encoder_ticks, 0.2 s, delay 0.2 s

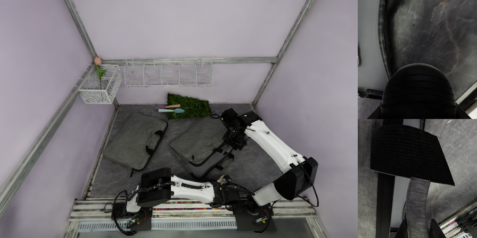R joints 26 88 86 -85 6 65, 254 -210 188, 8 -8 -99, -66 -75 1, 22. L joints -93 115 82 -51 -31 -29, 93 -88 51, 50 -7 -86, -75 -54 -39, 62. Camera -119 72 875, 64 -1 -77, -2 -100 0
2347,3045,3024,1080,2122,2789,22,988,3362,2981,1471,1690,1720,62

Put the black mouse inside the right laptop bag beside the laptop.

2344,3041,3021,1080,2124,2790,16,1081,3341,2946,1536,1705,1827,56
